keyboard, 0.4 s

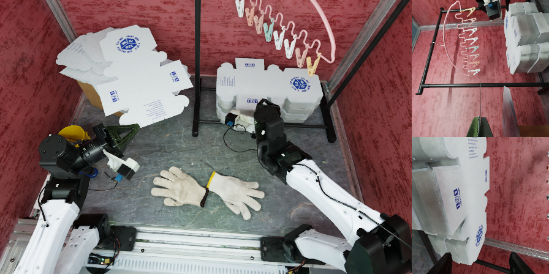R 187 603 452, 12 34 93, 4 -94 34, 53. L -184 545 343, 82 -4 57, 0 100 7, 2. Camera 853, 1 86 50, 100 -1 0

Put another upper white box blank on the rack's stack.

R> a13 r8 s35 i4 q17 L> d7 f2 s40 e6 l1 x2
